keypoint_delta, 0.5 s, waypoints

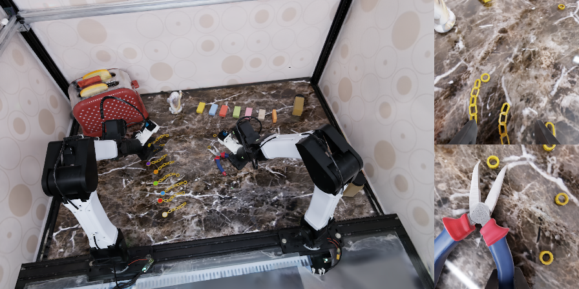R 42 840 512, -36 87 34, 66 -2 75, 13. L -267 822 574, 56 63 53, 66 4 -75, 55. Camera 859, -2 82 57, 100 2 0

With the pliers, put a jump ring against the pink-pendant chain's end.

R499499500508498512491498492 L496499507503497502496494507
